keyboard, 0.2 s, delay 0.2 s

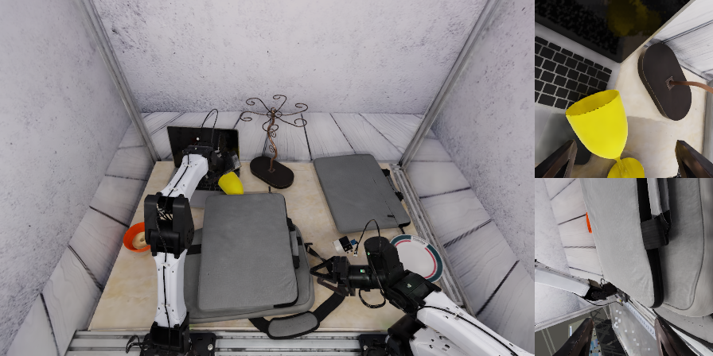R 148 723 279, -87 46 18, 44 89 -11, 53. L -144 727 687, 26 81 53, 86 -44 25, 86. Camera 876, 1 75 66, 100 -1 0

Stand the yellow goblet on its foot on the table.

L> a6 f1 w1 k3 q1 l2
